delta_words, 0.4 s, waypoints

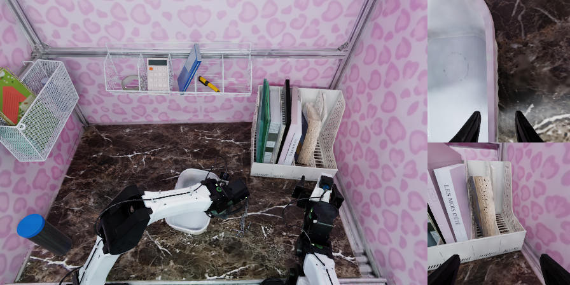R 331 707 409, 35 11 93, 94 -3 -35, 92. L -9 839 395, -8 91 41, 95 19 -24, 41. Camera 885, -1 77 64, 100 1 0

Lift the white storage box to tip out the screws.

R right 1 ccw 1 L right 6 up 86 near 36 tipaway 1 ccw 1 open 1
